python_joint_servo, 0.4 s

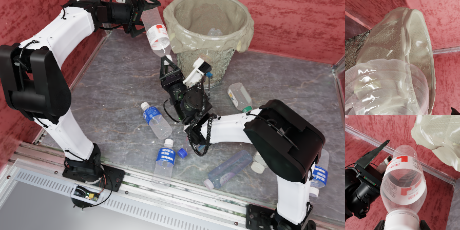R joints 60 117 62 72 24 61, 330 135 245, 79 56 26, 42 -17 -89, 30. L joints 6 96 86 -21 49 -49, 466 220 303, 64 -69 -34, -1 -44 90, 86. Camera -120 2 701, 51 13 -85, 25 -97 0
right.servo_j([1.055, 2.048, 1.076, 1.263, 0.418, 1.071])
right.gripper.move(0.030)
left.servo_j([0.097, 1.667, 1.507, -0.359, 0.848, -0.859])
left.gripper.move(0.086)

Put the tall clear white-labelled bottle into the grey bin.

right.servo_j([1.054, 2.048, 1.072, 1.265, 0.420, 1.070])
right.gripper.move(0.016)
left.servo_j([0.143, 1.865, 1.811, -0.710, 0.983, -0.663])
left.gripper.move(0.085)
